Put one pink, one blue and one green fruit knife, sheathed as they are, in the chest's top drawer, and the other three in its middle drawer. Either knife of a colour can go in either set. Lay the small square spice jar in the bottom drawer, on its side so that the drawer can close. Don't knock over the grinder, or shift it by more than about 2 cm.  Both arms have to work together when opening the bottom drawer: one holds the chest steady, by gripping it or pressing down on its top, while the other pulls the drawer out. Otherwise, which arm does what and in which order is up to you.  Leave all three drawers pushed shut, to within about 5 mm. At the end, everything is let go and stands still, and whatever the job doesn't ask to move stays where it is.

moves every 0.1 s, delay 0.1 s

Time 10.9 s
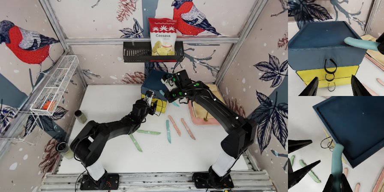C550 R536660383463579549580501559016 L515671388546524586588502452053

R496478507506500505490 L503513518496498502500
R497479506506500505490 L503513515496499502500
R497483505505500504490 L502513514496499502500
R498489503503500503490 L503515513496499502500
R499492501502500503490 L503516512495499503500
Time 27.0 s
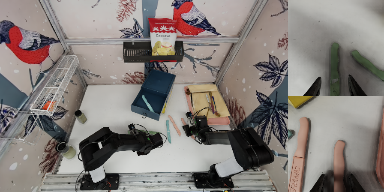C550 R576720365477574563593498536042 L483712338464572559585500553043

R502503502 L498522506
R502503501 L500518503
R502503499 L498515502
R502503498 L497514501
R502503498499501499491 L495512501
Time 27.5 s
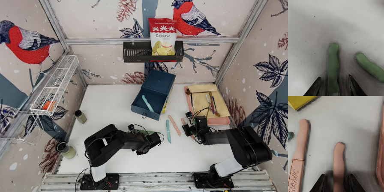C550 R576720366477572565593498536042 L483719341465572560586499552043

R502503498499501499491 L495510500
R502503498499501499461 L494507500
R502503498499501499466 L493506499
R502503497498501499485 L493506499
R502504497498501499485 L493506499
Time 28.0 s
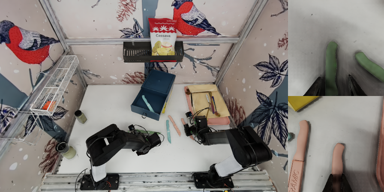C550 R576720366477572566593498535016 L483721341465572560586499551043

R502504497498501499485 L493506499
R501488498 L493506498498499501490
R500473499 L494506498498499501490
R499467501 L495506497498499500494
R494455506 L498506497498500500466
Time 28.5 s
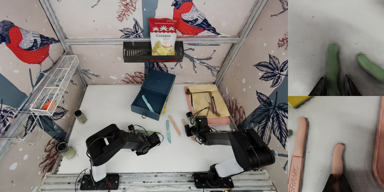C550 R577718365479574564594497534016 L482721342464571561586500551033

R490451506502499502490 L498506497497500500467
R488447503502498502490 L500505497497500499484
R490459503502498502490 L501506497497500498484
R489459502 L501506496497500498484
R487458501 L501506496497500498490
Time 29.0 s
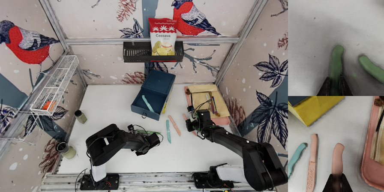C550 R575703366479573564594497535016 L481721342463570561586500551016

R484447502502499502490 L501506496497500499490
R487451504505499503490 L501506496497500499490
R484445503505499503490 L500489498497501499490
R480440500503499503490 L500472499497501499490
R475433501504499503490 L500466499497506499490
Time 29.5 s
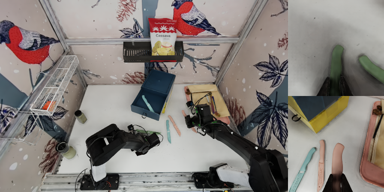C550 R570691366478574563593497536016 L481720341463570561586501551016

R476431503505499503490 L502462501499512499490
R480440500504500503490 L503466503500516500490
R488459497 L500478501500513502490
R485463499 L500482502500514502490
R481463501 L502482503501515501490
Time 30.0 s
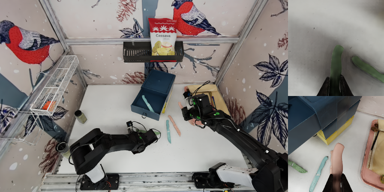C550 R562671366475572565592497538016 L481711341472573563591501540016

R473454504502500502490 L502478504502517500490
R480459504503500503490 L505479505503513499490
R479464505503500503490 L506480505503514499490
R475469507 L506481505502516499490
R465465510501499502490 L504479505502518499490
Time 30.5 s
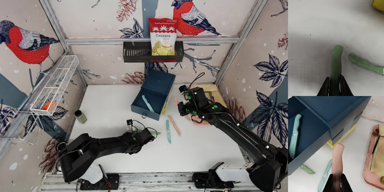C550 R554661367475572564592497539016 L480707342481573566597503525016

R473469508502500503490 L506480506503514498490
R474473509503500503490 L508481506503515498490
R471479510502500502490 L508484505503516499490
R461479515502499502490 L506482505503517498490
R469480512502500503490 L508481505504514497490
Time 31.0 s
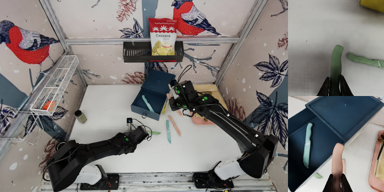C550 R541656371474574563591497542016 L480704342492574567600503508016

R471484512502500504490 L509481506504515497490
R470486513502500503490 L509482505503516498490
R460486518502499504490 L508482505503518498490
R467487513502499504490 L509483505504514497490
R469490512502500503490 L510483505504515496490
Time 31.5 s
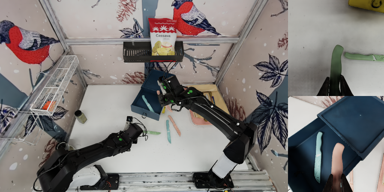C550 R527656377473575561590497543016 L480701343503575566600503491016

R472490512502500503490 L510485504504515496490
R468488514503500504490 L509483505505515496490
R470491512502499504490 L510482505505515496490
R479490508502499503490 L510483505505512496490
R482488507502500503490 L510484505505510496490
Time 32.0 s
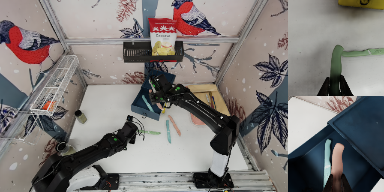C550 R517659381473576559590497544016 L480700344513576564597503477016

R484486506503500503490 L510485505506509496490
R484486505503500504490 L509485505506508495490
R485488504502499503490 L508484506506507495490
R486488504502499503490 L508483506506506495490
R488487504502499503490 L509483507506505495490
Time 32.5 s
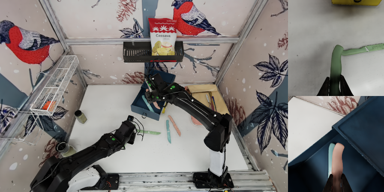C550 R512660383473576559589497545016 L481700344519577562595502468016

R488488502502499503490 L509483506506505495490
R487488502502499503490 L508483507507504495490
R488488502502499504490 L508483507507504495490
R490487501503500504490 L506485506506503496490
R493487500503500504490 L504491504504501497490
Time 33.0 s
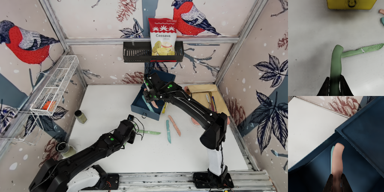C550 R510660384473576558589497545016 L482698345524574563593501464016

R493486500503500504490 L502496502
R493486501503500503490
R494486501503500503490
R494487501503500503490
R497492501
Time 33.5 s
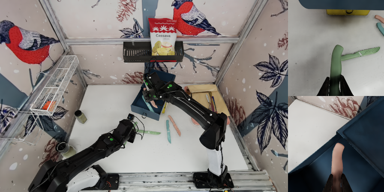C550 R508658384472575559589498545016 L483696346525572565593500463016

R499496501
R499496501
R499496501
R499496501
R499497501
R499497501
R500498500
hold
